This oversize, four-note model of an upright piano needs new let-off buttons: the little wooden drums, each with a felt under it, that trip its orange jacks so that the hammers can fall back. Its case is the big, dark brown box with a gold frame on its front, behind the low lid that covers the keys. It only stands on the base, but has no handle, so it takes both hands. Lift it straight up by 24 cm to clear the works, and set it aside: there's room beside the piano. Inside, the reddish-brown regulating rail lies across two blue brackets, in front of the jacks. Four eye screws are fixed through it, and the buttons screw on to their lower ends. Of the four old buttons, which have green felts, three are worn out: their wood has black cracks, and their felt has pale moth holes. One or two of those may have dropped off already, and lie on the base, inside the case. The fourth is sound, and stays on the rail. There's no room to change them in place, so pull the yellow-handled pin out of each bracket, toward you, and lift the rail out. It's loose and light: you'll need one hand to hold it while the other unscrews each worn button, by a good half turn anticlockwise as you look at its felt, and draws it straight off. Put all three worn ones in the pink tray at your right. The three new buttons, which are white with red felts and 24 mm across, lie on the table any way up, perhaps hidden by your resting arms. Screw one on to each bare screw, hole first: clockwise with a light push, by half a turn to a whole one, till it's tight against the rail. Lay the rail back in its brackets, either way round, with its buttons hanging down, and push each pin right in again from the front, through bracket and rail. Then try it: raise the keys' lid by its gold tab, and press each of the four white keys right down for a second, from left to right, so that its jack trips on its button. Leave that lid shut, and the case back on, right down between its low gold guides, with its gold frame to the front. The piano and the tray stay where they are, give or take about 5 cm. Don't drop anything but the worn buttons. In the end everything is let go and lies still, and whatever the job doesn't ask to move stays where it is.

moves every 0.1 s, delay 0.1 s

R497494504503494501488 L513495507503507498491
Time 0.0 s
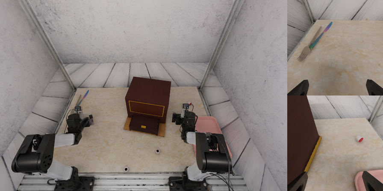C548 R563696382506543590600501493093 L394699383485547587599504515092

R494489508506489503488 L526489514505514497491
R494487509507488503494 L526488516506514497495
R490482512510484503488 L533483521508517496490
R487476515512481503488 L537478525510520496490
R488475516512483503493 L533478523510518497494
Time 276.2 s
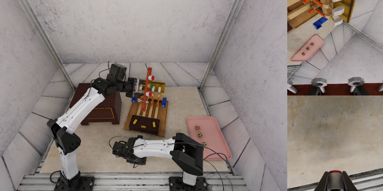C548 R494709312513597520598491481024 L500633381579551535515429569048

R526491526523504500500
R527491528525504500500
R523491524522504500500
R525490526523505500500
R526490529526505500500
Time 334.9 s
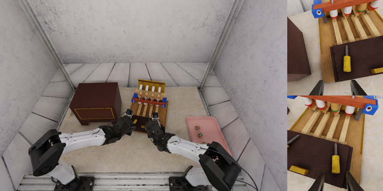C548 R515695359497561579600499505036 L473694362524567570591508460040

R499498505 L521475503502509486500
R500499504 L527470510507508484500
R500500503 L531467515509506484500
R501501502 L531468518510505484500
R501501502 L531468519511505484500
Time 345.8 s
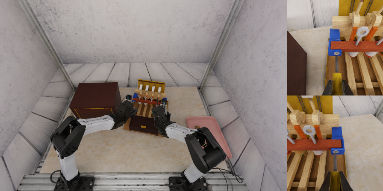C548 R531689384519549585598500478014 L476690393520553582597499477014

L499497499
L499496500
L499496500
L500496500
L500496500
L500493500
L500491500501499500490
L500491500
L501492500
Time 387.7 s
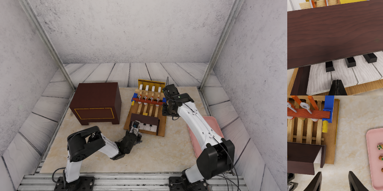C548 R537668364503592540599502487045 L489706363535532588592506461000

L512476503506498489500
L509476503506497489500
L509475503506497489500
L509474503506498489500
L510474503506498489500
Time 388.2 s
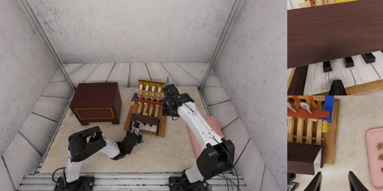C548 R537668364503592540599502487045 L490706363534532588592507462000

L509475503506499489500
L507478503505499490500
L504483502504499493500
L503488502503499495500
L502492501502500497500
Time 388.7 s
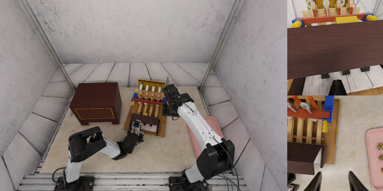C548 R537668364503592540599502487045 L492702364535525590593501464000

L501495501
L500498500
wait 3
L499508500498500502500
L498517501496500502500
L498516501496500502500
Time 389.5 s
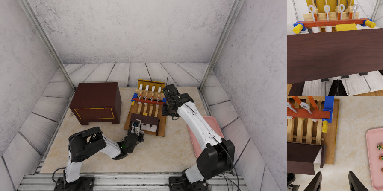C548 R537668364503592540599502487045 L492700364535524591593499464000

L499522501494501503500
L499528501493501505500
L498531501493501505500
L497528502494500505500
L496526502494500505500
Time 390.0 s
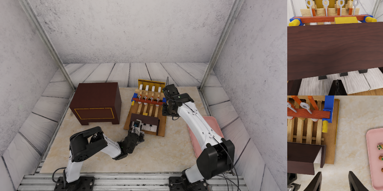C548 R537668364503592540599502487045 L493704364536527589593498463000

L497524502495500505500
L497524502495500504500
L497527502495500505500
L496527501494500505500
L496524502495500504500
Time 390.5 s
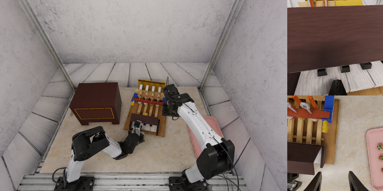C548 R537668364503592540599502487045 L493707364535530589593499464000

L496521501495500504500
L496521500495500505500
L496521500496501505500
L495521500496501505500
L495521500496501505500
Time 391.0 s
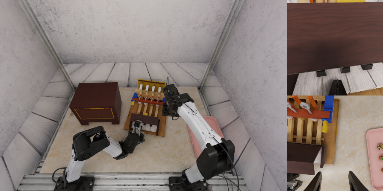C548 R537668364503592540599502487045 L493708364536530588593498463000

L495518500496500505500
L496513500497500504500
L496511499498500504500
L496511498498500503500
L496511498498500503500
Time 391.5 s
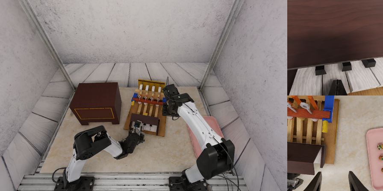C548 R537668364503592540599502487045 L493710365536531588593498463000

L496510498498500504500
L496510498497500504500
L496510498497500504500
L496508498498500503500
L496508498498500503500
L496508499498500503500
L496508498498500503500
L496508498498499503500
L496508499498499503500
L496508499498500503500
L496509498498500503500
L496508498498500503500
L496508498498500503500
L496483497504500501500
L495458495509499499500
L495459495509500499500
L498462497508499497500
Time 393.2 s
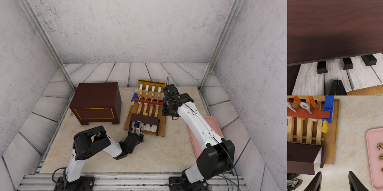C548 R537668364503592540599502487045 L490709364534533588593502463000

L504464501508499494500
L505466501508499493500
L521465498508499492500
L536465495508499492500
L546466494508499492500
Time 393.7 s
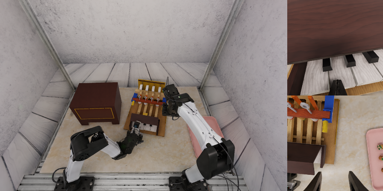C548 R537668364503592540599502487045 L492707363533531589593505463000

L538473495506499492500
L518484498504498494500
L505488501503497495500
L503494503501497494500
L505500504500498494500
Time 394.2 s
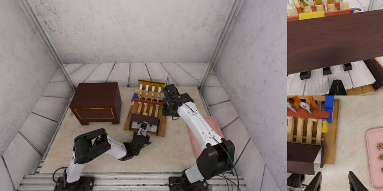C548 R537668364503592540599502487045 L501705361535530589592506462000

L506498504500498494500
L507498505500499493500
L508497505500499493500
L508500505500499493500
L507497505500499493500
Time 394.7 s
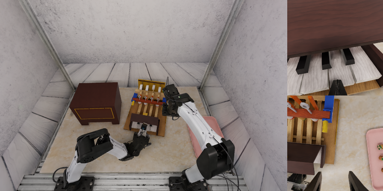C548 R537668364503592540599502487045 L501710360533533588593506463000

L507497505500499493500
L507500505499500494500
L506503504499500496500
L505506503498501497500
L504509502498501498500
